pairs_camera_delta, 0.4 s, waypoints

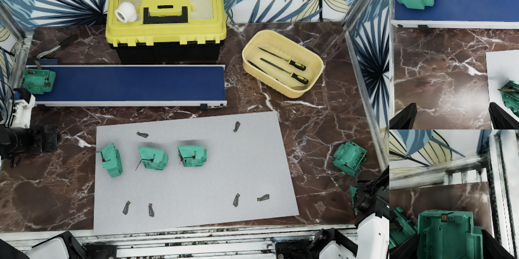R 469 192 808, 50 14 86, -3 99 -15, 69. L -394 19 781, 1 -3 100, 100 -2 -1, 93. Camera 871, 0 -39 -92

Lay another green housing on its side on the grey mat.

R: position x=-36 y=-78 z=-22 rotation rx=+1.0 ry=-5.1 rz=-13.2 grip=-12
